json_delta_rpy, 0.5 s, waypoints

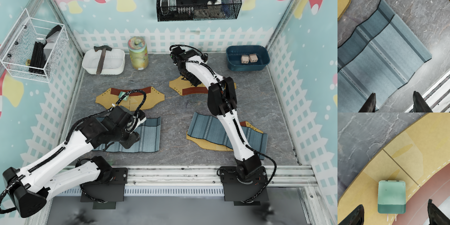R 502 -126 60, 33 -38 -86, -74 -67 1, 73. L 142 166 133, 30 -30 -91, -70 -71 0, 42. Camera -169 4 902, 48 1 -88, -1 -100 -2

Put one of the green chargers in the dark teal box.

{"right": {"position": {"x": 8.0, "y": -3.1, "z": -39.6}, "rotation": {"roll": 0.8, "pitch": 0.1, "yaw": -0.5}, "grip": 0.77}, "left": {"position": {"x": -0.2, "y": 0.0, "z": 0.0}}}
